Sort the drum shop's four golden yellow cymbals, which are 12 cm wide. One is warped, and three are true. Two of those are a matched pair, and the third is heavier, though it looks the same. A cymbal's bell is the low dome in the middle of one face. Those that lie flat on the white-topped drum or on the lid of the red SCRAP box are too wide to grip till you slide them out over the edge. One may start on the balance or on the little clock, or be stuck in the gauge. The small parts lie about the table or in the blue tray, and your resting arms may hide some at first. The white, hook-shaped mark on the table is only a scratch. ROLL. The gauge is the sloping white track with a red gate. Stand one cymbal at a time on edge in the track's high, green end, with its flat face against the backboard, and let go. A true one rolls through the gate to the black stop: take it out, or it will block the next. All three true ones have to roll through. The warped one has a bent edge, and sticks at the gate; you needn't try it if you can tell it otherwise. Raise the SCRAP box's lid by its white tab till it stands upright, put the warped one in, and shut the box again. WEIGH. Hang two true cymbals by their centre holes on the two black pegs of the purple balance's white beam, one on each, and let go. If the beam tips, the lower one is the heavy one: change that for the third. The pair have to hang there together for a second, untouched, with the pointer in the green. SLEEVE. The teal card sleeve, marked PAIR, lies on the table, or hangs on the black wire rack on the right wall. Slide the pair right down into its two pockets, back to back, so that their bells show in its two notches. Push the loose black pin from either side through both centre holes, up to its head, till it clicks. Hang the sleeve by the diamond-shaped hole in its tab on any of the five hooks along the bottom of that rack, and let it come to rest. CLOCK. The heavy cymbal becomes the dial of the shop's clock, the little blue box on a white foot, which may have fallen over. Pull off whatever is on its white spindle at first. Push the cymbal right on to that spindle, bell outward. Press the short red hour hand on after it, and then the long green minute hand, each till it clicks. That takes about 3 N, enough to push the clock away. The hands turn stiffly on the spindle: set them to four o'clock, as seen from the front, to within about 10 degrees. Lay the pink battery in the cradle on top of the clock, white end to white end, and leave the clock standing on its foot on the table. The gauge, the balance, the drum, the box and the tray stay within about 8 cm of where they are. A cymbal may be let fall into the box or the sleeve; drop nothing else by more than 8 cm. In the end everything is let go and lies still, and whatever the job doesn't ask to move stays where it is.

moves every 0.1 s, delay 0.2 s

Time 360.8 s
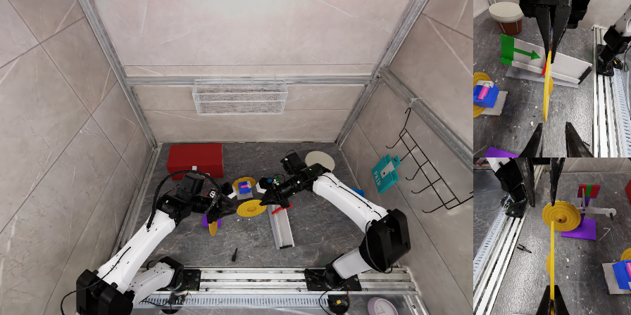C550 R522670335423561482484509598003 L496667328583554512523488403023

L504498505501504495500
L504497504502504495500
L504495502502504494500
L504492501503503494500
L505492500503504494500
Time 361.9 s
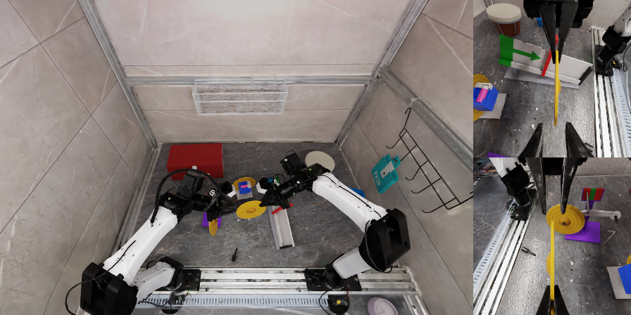C550 R522670334422559479483512598003 L496668330585552510520487403023

hold
hold
hold
hold
L501500501
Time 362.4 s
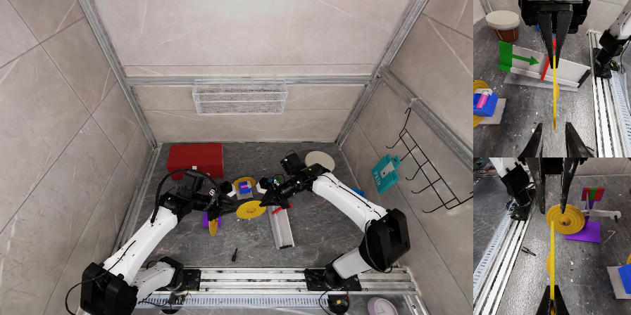C550 R522670334422559479483512598003 L497667330586550509518488402023

L502500503501499500500
L505501504
L508501504502498500500
L510505504
L513507503
L512508504
L511507504500497501500
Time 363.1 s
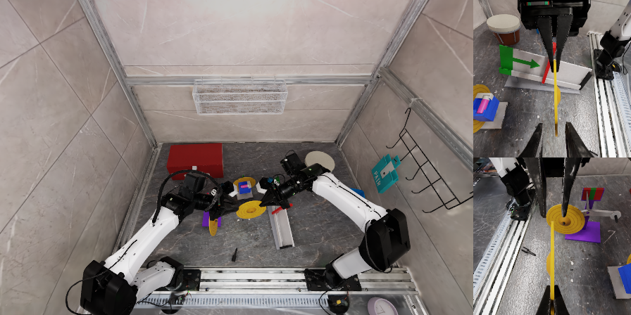C550 R522670334422559479483512598003 L500667331587548510517490402023

L509507504500497501500
L508506503499498501500
L507507502499498502500
L506506501499498502500
L504505500
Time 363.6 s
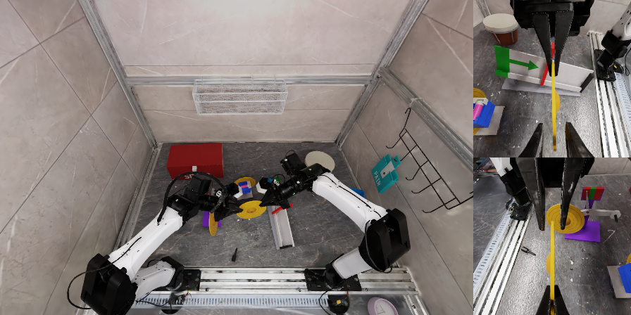C550 R522670334422559479483512598003 L503669331587549510517490402023

L503505501499498502500
L502505501498498502500
L501504501
L501503501
L501502501
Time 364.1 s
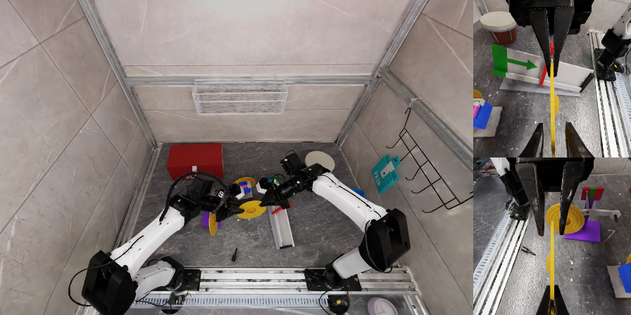C550 R522670334422559479483512598003 L504671331587549509516489402023

L501502501499498501476
L501502501499498501476
L500501501500499501493
hold
hold
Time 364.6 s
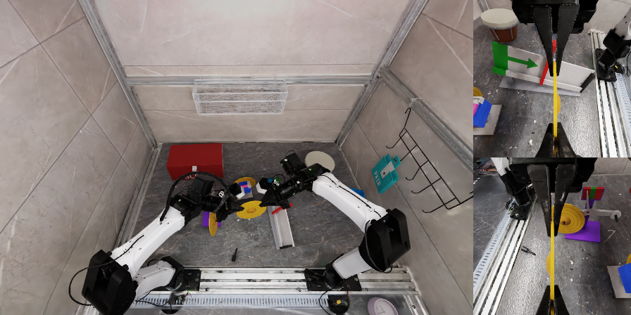C550 R522670334422559479483512598003 L504671331586550510518488402003

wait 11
R500500500500500500522
R500500500500500500522
R500500500501499500516
L500496501
R503500496500498500500 L500494501500500497497
R505500494499497499500 L501494501500500497497
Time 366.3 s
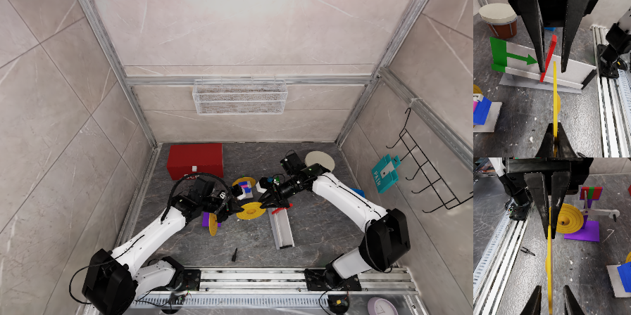C550 R522670335422559480484512598024 L505673331584553510518489402003

R512496493499496499500 L501494500500500497497
R517491494499496499500 L501495500500500497497
R523486500500498499500 L501496500
R525483503500499499500 L500497500
R527485506501502498500 L496503500496497503497
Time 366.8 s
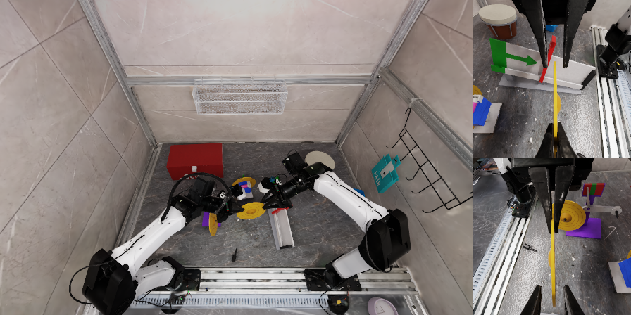C550 R526668335423560479484513598024 L505672331585552510518489402003

R528487508501505496500 L492509499492494507497
R523491504501504497500 L488511503487490512497
R518492502502503497500 L486509509484486516497
R511495498503501497500 L485506514484484518497
R507495496503500498500 L483507515483482519497
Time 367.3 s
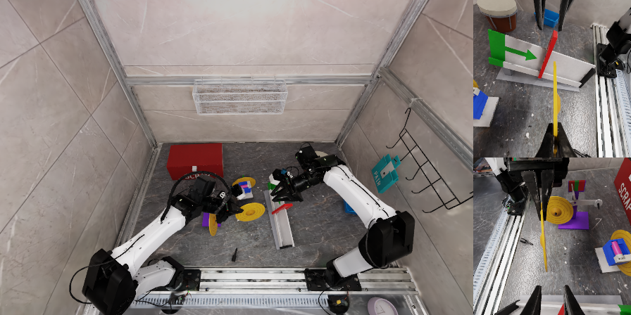C550 R534664339422561485491513599024 L504673330582556509522483404003

R505494496504499498500 L481510513482481519497
R505495496503499498500 L480510512481480519497
R505495497503499498500 L478510512481478519497
R505495497503499498500 L477509512482477518497
R504495497503499499500 L475509512483476517497
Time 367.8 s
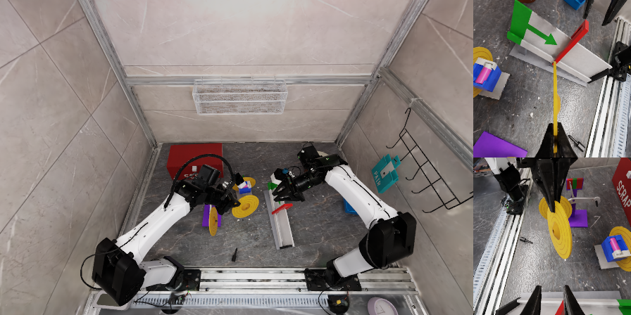C550 R535664339423562486492513599024 L500673337569571512543473414003

R503497498 L473509512483475516497
R502499499 L473510513484474515497
L474510513484474513497
L474510513485474511497
L474510514485473510497
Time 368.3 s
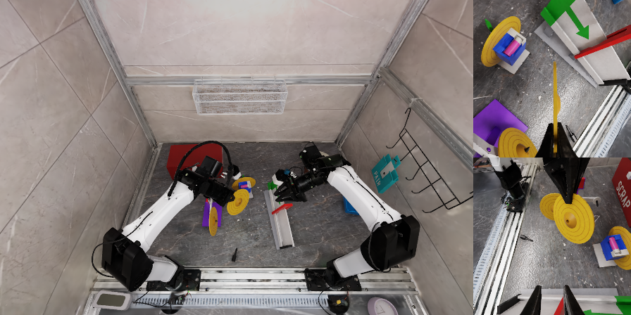C550 R536663338424563487491511599024 L494674343553584514570467437003

L474511516486473508497
L475512518486473507497
L473516520485474507497
L473518520486475507497
L478515513489481507497
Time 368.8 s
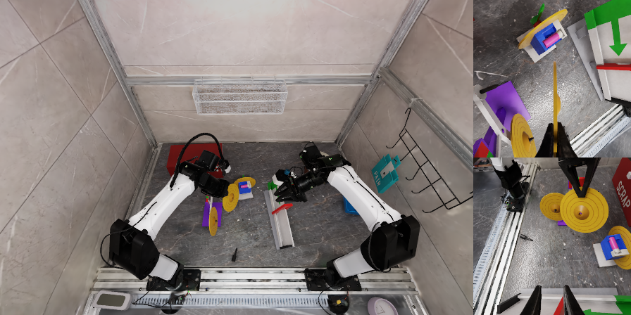C550 R536663338424563487491511599024 L488676350544588516586463463003

L481513511490486507497
L484510510492490508497
L484510512493491508497
L484512509493493508497
L485510506493494508497
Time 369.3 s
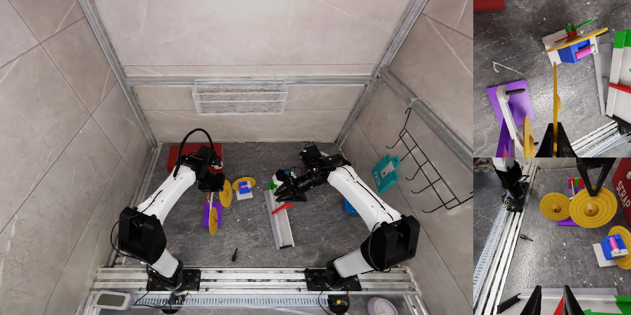C550 R536663338424563487491511599024 L482681358538591514592464485003

L486508504494495507497
L488507503495496507497
L489506503496496506497
L491506504496497506497
L491506504496497506497
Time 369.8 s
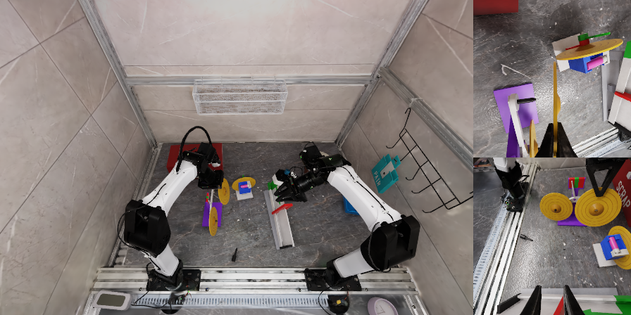C550 R536663338424563487491511599024 L481682361535593513593466490003

L491506502496497506497
L491505499496498506497
L490505497496498506497
L490505497496498505497
L490505496496498505497
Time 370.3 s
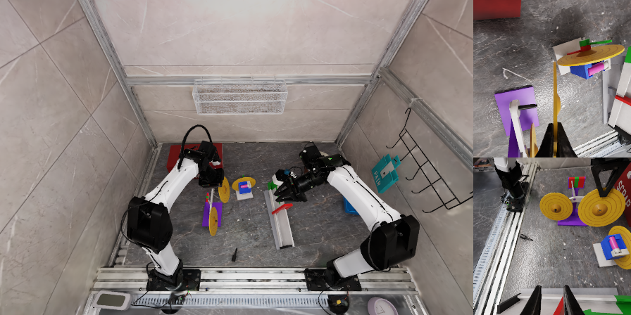C550 R536663338424563486491511599024 L481683363535593513594466491003

L491505496496498505497
L493505496497498505497
L495503497498499504497
L497501498
hold
